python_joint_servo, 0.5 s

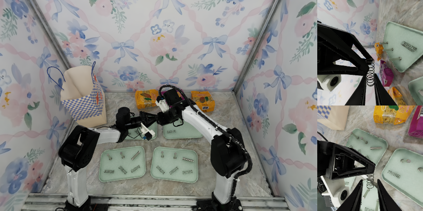R joints 26 106 91 -46 -17 5, 390 -56 162, 28 47 -84, 47 -82 -31, 32. L joints -26 118 64 45 46 100, 419 -33 153, 30 -95 -12, 1 12 -99, 16. Camera -103 -56 878, 64 1 -76, -3 -100 -3
right.servo_j([0.459, 1.854, 1.594, -0.803, -0.294, 0.084])
right.gripper.move(0.032)
left.servo_j([-0.450, 2.066, 1.121, 0.780, 0.805, 1.750])
left.gripper.move(0.016)

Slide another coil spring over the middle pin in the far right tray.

right.servo_j([0.456, 1.859, 1.614, -0.820, -0.295, 0.082])
right.gripper.move(0.033)
left.servo_j([-0.447, 2.064, 1.122, 0.778, 0.811, 1.598])
left.gripper.move(0.000)
